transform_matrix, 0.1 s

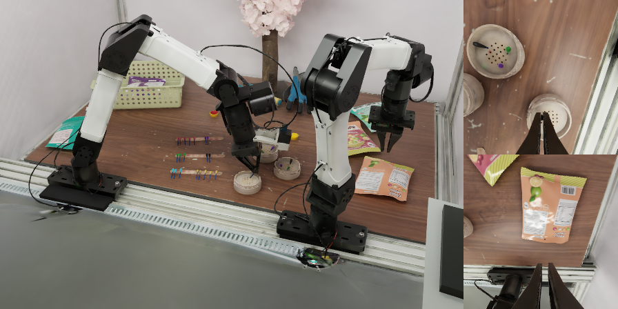R 204 -415 139, 4 1 -100, 1 -100 -1, 11. L 138 -106 54, 4 -30 -95, -98 -20 2, 4. Camera -916 -390 828, 79 26 -56, 31 -95 0
right matrix: 0.999 0.006 0.039 0.204 0.006 -1.000 0.006 -0.415 0.039 -0.005 -0.999 0.139; gripper: 0.011
left matrix: 0.195 -0.980 0.035 0.138 -0.935 -0.196 -0.296 -0.106 0.297 0.025 -0.955 0.054; gripper: 0.004

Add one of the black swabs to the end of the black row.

right matrix: 0.999 0.006 0.040 0.204 0.006 -1.000 0.005 -0.415 0.040 -0.005 -0.999 0.139
left matrix: 0.190 -0.981 0.048 0.141 -0.921 -0.195 -0.337 -0.110 0.340 0.020 -0.940 0.068; gripper: 0.003
